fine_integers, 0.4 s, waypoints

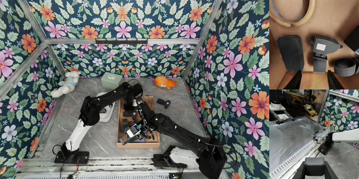R 41 -25 240, -58 79 -20, 75 61 23, 32. L 317 -42 80, 3 -3 -100, -100 0 -3, 48. Camera -157 -83 882, 64 1 -77, 3 -100 1
4129,-2528,24017,-6299,-17396,-8407,3233,31737,-4161,7983,22165,-22231,617,4790

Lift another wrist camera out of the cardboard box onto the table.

3735,-2740,24217,-6271,-17259,-8422,0,31125,-3779,7383,22108,-22273,-109,4870
